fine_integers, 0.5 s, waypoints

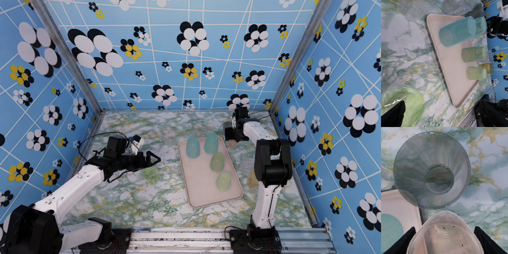R 478 -280 68, 40 3 -92, 2 -100 -3, 71. L 279 131 155, 35 -68 -65, -14 -72 68, 91. Camera -112 -50 876, 63 1 -77, 0 -100 -1
47835,-28049,6843,-30459,-167,-6361,7078,27892,13051,15503,23226,90,4952,9113

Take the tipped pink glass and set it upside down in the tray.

46784,-28260,16698,-26930,866,-5797,2958,29596,9964,19955,18654,2354,4519,9136
